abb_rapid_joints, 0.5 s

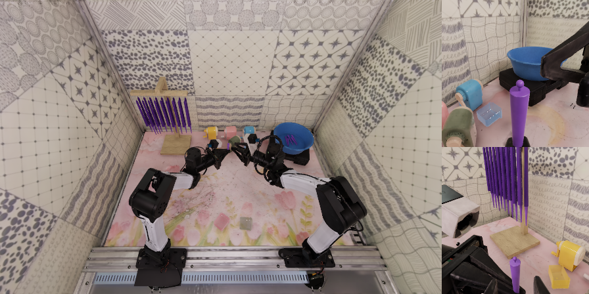R joints 26 97 53 43 -31 0, 401 -9 247, 54 84 -2, 84 -54 -1, 27. L joints -23 107 51 54 34 2, 419 27 192, 54 -84 -2, -84 -54 1, 5. Camera -119 61 881, 63 0 -77, 0 -100 0
T_ROB_R: MoveAbsJ [26.5,97.0,53.5,42.9,-30.8,-0.2], vmax, fine, tool0;
T_ROB_R: g_MoveTo 27.4;
T_ROB_L: MoveAbsJ [-23.2,106.8,50.6,54.1,34.4,1.6], vmax, fine, tool0;
T_ROB_L: g_MoveTo 4.8;

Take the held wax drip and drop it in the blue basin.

T_ROB_R: MoveAbsJ [29.9,105.5,60.8,44.0,-27.2,-0.7], vmax, fine, tool0;
T_ROB_R: g_MoveTo 27.9;
T_ROB_L: MoveAbsJ [-23.3,106.9,50.5,54.1,34.3,1.6], vmax, fine, tool0;
T_ROB_L: g_MoveTo 0.0;
